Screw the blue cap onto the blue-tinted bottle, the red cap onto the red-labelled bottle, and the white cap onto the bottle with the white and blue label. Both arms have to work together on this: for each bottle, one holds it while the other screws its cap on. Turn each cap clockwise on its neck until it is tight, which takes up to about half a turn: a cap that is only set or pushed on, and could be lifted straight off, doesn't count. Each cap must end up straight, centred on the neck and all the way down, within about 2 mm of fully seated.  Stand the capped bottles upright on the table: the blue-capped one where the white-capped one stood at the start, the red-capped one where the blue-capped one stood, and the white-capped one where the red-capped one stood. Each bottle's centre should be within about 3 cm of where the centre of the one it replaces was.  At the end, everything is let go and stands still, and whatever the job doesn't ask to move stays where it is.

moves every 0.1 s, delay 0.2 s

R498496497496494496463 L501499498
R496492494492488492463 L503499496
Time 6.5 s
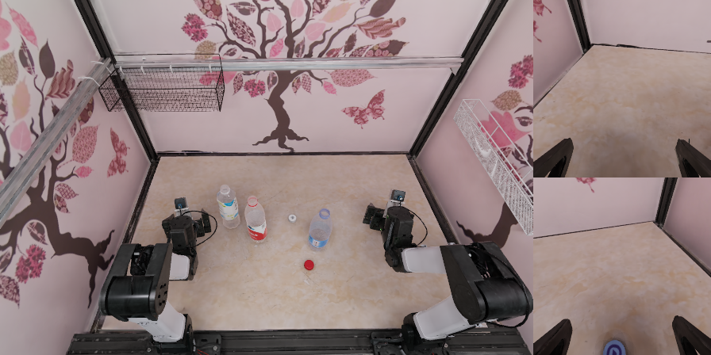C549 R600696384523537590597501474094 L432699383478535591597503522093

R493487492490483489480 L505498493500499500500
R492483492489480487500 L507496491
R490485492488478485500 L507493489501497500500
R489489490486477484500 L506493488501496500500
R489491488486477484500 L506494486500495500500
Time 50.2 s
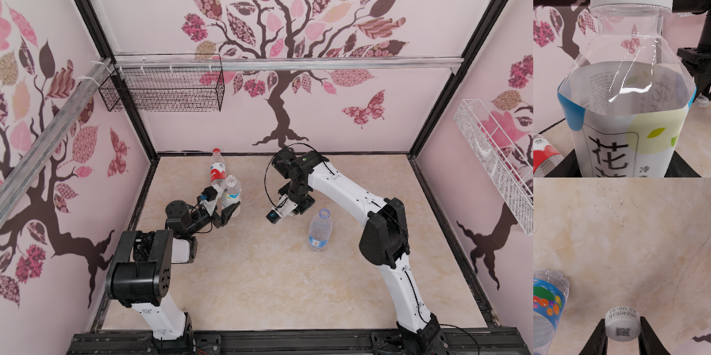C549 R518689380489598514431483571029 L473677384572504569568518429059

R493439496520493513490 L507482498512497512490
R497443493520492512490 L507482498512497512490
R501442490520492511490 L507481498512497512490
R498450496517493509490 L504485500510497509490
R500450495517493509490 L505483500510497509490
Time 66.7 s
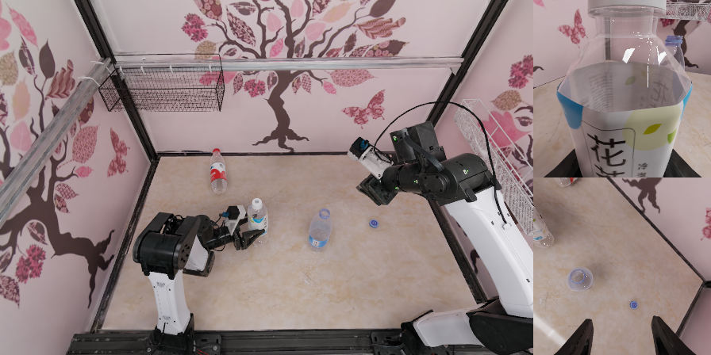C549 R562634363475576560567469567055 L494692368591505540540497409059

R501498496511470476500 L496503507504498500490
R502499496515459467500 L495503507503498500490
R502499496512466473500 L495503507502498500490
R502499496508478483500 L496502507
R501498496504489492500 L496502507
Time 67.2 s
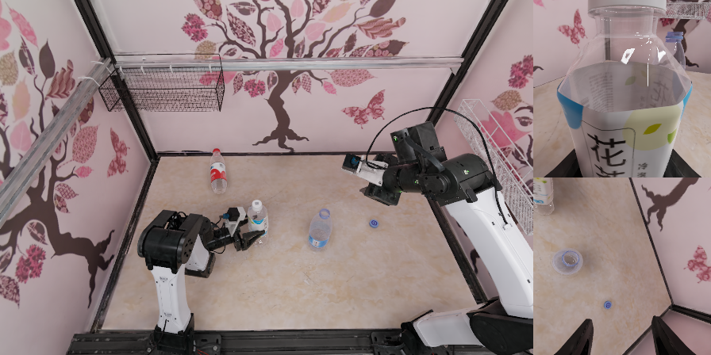C549 R562633363475576560530447580055 L494694368592504540540498408059

R501498496502495496500 L496503507
R502498496501498499500 L496502506
R502498496 L497502504
R502498496 L498502502
R501499496 L499502501
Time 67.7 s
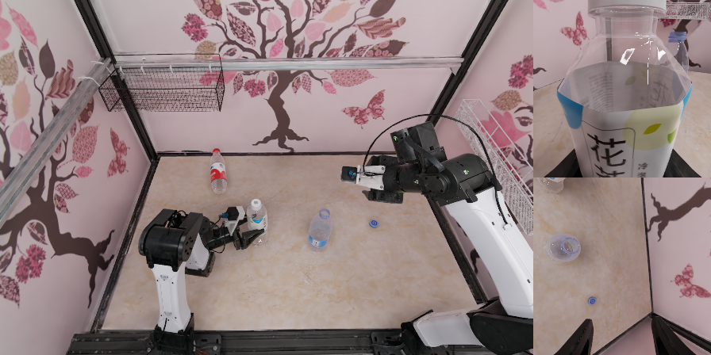C549 R562633363475576560511441580055 L493694370591503541541499409059

R501501498 L499502501
R501502499 L499502501
R500503500 L500502500
R500502500 L500502500
R499502500
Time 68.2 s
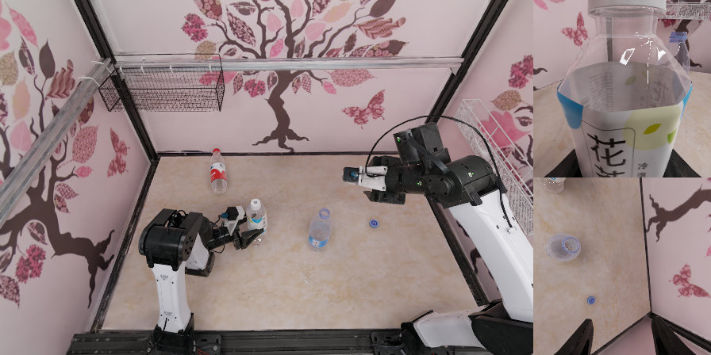C549 R562632362475575561511440579055 L493694370591503541541499409059

hold
hold
hold
hold
L500502500500500500535
L500502500500500500535
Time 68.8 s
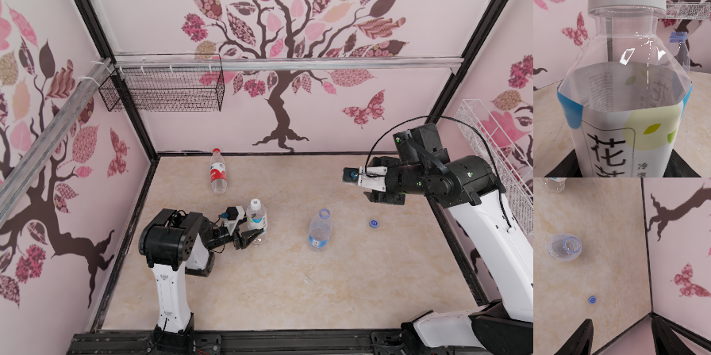C549 R562633362475576560512441580056 L493694370591503541541499409059

L500501500500500500529
L500497500
L500496500
L500496500
L500496500
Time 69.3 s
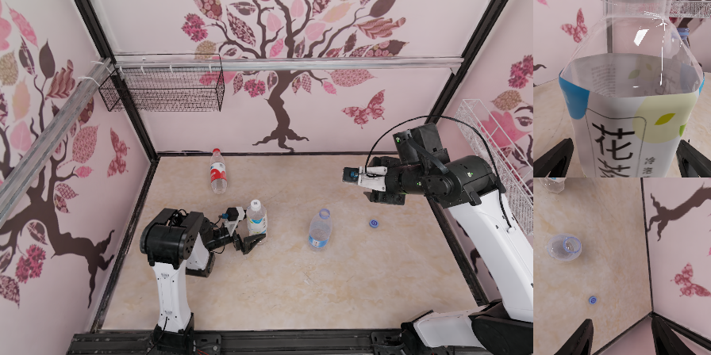C549 R562633362475576560512441580056 L493695370591504541541498409092

R503507503499499498500 L491495496
R506513505497498496500 L482494491
R509521507495496494500 L471489485
R511525509493495493500 L468481479503501501500
R509525508493494493500 L474478479504503501500
R509527508493493493500 L486472481503503502500
R511530508492492493500 L495469483500503502500
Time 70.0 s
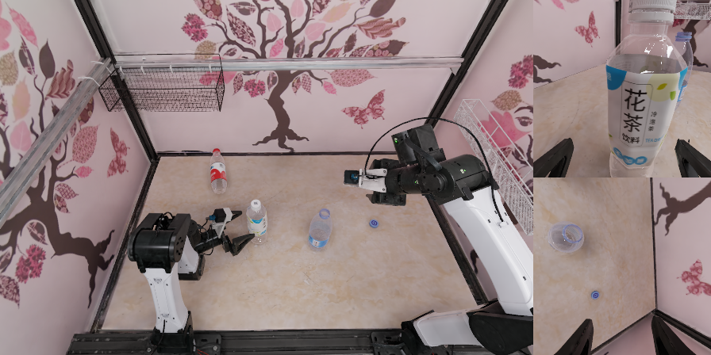C549 R566639364479580556509445583056 L482692368588503547547499412092

R513532508491492492500 L498464485499501503500
R512533510491491492500 L502464488498499502500
R512534509490490492500 L507469491495498502500
R512534509490490492500 L512472495493496502500
R508524506493492494500 L510483499493497501500
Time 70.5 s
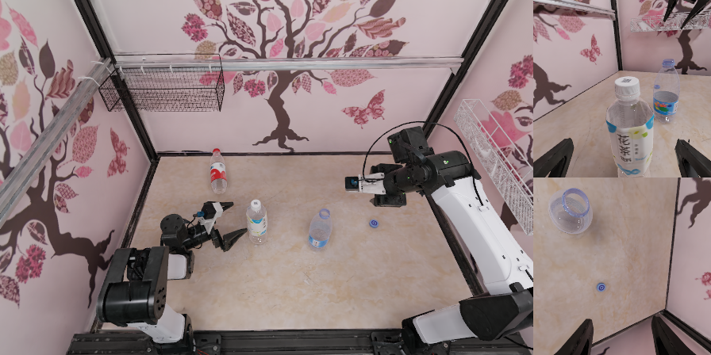C549 R571651368484588545500454589056 L479674364588501548547510413092

R508524505493492495500 L515483497494497501500
R510526506493492494500 L519484495495496500500
R513531508491491493500 L525474491498496499500
R514536510489491493500 L529471487502495497500
R515536510489491493500 L531478486501495495500
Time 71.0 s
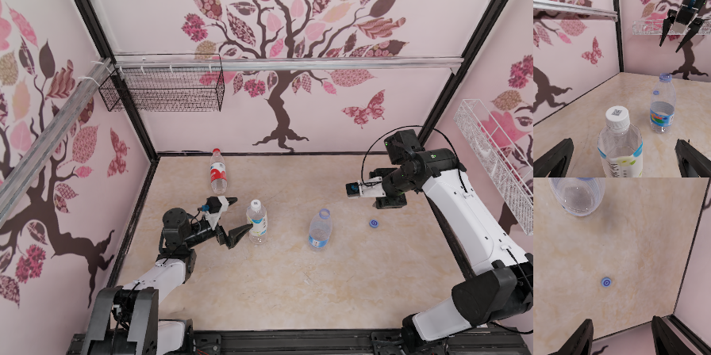C549 R576661371488593536491463593056 L485665361586504550550509414092

R516535509490491493500 L533485484500495494500
R516535508490490493500 L533499485498494493500
R516535508490491493500 L532508486498492493500
R517536509490491493500 L532511487499492493500
R517536508491491494500 L530514494500490493500
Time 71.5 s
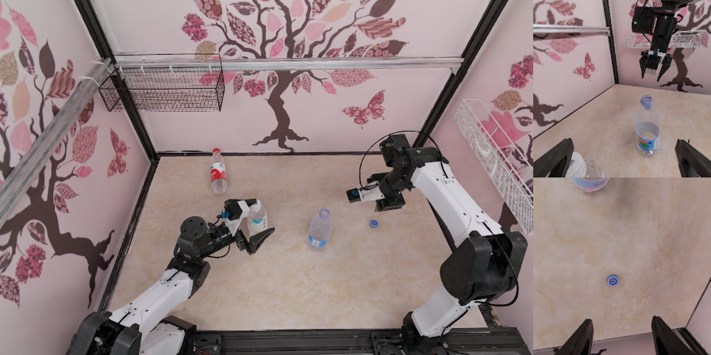C549 R581674375493597522482477596056 L500658352586498550550511414092

R518536507491492494500 L528516498500489494500
R518535507491492494500 L526518501500488494500
R513525504493494496500 L514505502502490493500
R512526504493494497500 L513504505502490493500
R513527504493494497500 L515507505501490493500
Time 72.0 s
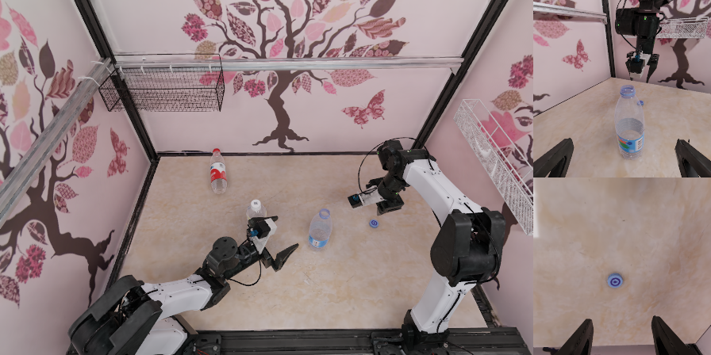C549 R587686380497599514476486596056 L514669347584501555554508416092

R516533505491494497500 L523518504499491495500
R513527503492494497500 L517510503500493495500
R511524502493495498500 L515502507501492493500
R509520503495495498500 L515497509501492492500
R509520503495495499500 L519504507500493493500
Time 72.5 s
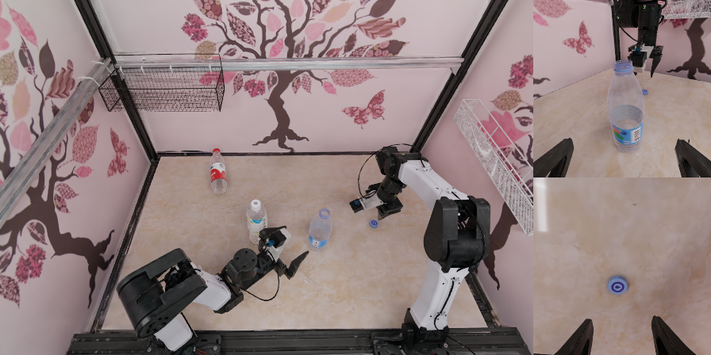C549 R591698382500600505471495596056 L521682348578506563562507422092

R509521502495496499500 L516507505499494494500
R507515500496496499500 L511501504500495494500
R505513499497496499500 L509498503500496494500
R504512497497497499500 L509497503500497494500
R504514496496497499500 L509500502499498495500
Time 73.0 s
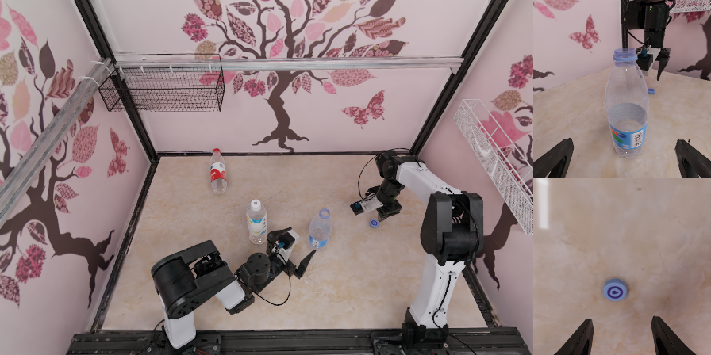C549 R593704384500600503469497595056 L526688351573506568568506427092

R504515494495497499500 L509502501498498496500
R504515494494497499500 L509501500499498496500
R504515493494498499500 L509501499499499496500
R504515493495498499500 L509503500499499496500
R504512493495498499500 L507501500499499496500
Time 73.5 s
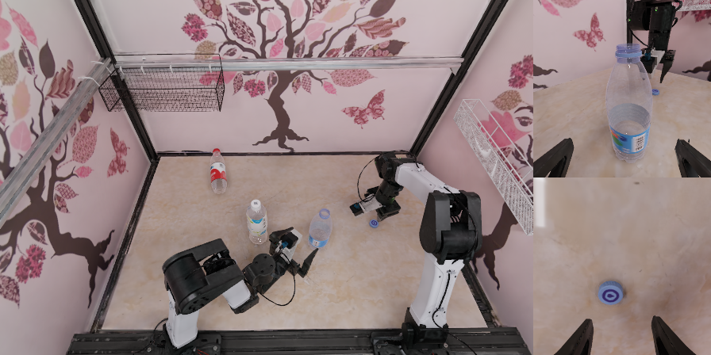C549 R594707385500600503468497595056 L528690352570506571571504430092

R504510493495498499500 L507498499499500496500
R504508493495498500500 L506495497499500496500
R504507493495498500500 L505494497500501496500
R504506493495498500500 L505495497500501496500
R503506493495498500500 L505495497500501496500
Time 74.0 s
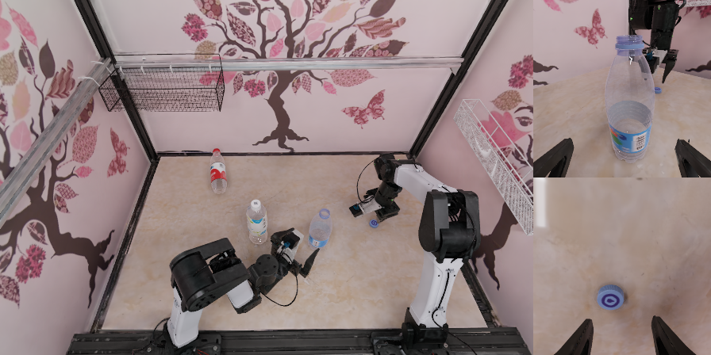C549 R594709386500600503468498595056 L529692353569507572572504431092

R502505493496498500500 L505495497500501497500
R501502494497498500500 L503497498
R500500496
R500500497
hold
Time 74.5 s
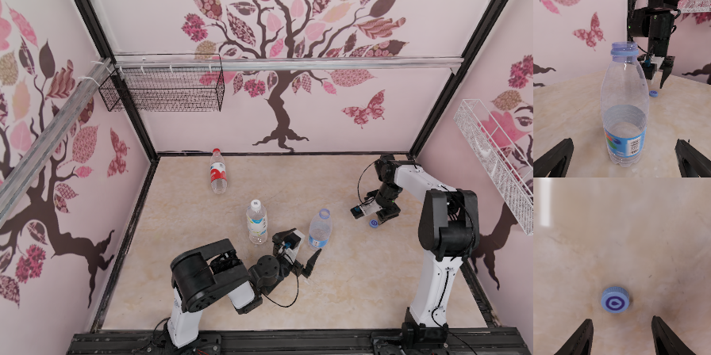C549 R595710384500600500466500594056 L530690352570505572572502430092

hold
hold
hold
R501503499 L505507505
R503507498 L510513509
R503511497 L516517515
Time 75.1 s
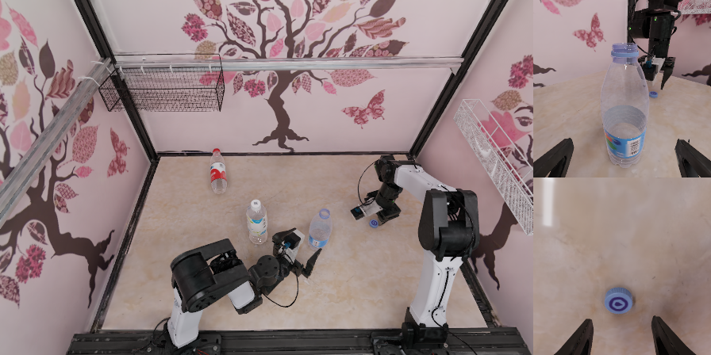C549 R595710384500600499466501594056 L530690352570505572572501430092

R503512499 L517516518
R502508502 L512507513
R501508504 L511503514
R500508505 L509500515
R500509504 L510501517
